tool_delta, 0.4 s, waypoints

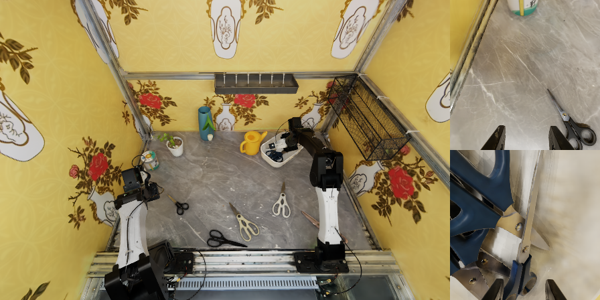R 344 840 725, -4 88 48, -23 -48 85, 36. L -335 739 374, -17 83 53, 95 0 31, 38. Camera 888, -1 77 63, 100 1 0

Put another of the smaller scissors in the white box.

R501498474500500500501 L500500500500500500499
